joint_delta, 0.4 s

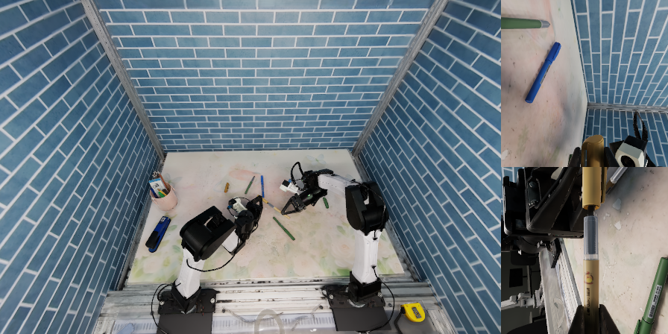R joints 14 123 85 -68 -63 -31, 306 -76 103, -33 84 -43, 37 -30 -88, 10. L joints -43 116 35 74 -20 -90, 373 28 98, 90 -41 -13, 10 -9 99, 17. Camera -107 86 906, 64 -2 -77, -3 -100 0

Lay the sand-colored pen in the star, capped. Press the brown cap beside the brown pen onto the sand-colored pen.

R501499500499500499490 L438499507486456490483
